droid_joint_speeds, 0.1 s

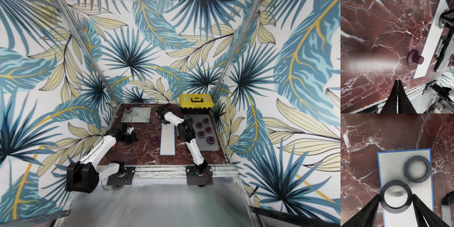R joints 36 135 113 -51 16 39, 447 -28 41, 37 -5 -93, -10 -100 1, 65. L joints -6 65 43 -49 25 -27, 222 208 102, 22 -45 -87, 22 -84 49, 0. Camera -110 -56 888, 62 -2 -79, -2 -100 2

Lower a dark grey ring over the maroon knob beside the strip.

[0.23, -0.31, -0.40, 0.09, 0.00, 0.00, 0.74, 0.00, 0.00, 0.00, 0.00, 0.00, 0.00, 1.00]
